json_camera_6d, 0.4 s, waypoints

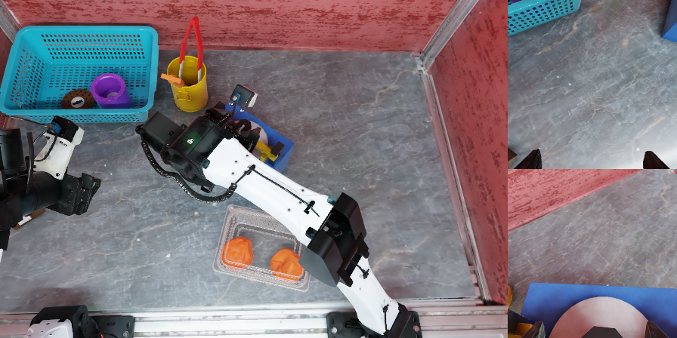R -22 -90 745, 43 -46 78, 84 52 -15, 59. L -318 16 669, 13 -17 98, 94 32 -7, 62. Camera 851, 6 -39 -92
{"right": {"position": [-0.022, -0.090, 0.745], "rotation": [0.337, -0.716, -0.612, 0.838, 0.524, -0.151], "gripper": 0.059}, "left": {"position": [-0.318, 0.016, 0.669], "rotation": [0.302, -0.932, -0.199, 0.944, 0.322, -0.073], "gripper": 0.062}}

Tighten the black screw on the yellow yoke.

{"right": {"position": [-0.020, -0.086, 0.716], "rotation": [0.317, -0.724, -0.613, 0.839, 0.515, -0.174], "gripper": 0.060}, "left": {"position": [-0.318, 0.017, 0.669], "rotation": [0.305, -0.929, -0.210, 0.943, 0.325, -0.072], "gripper": 0.063}}
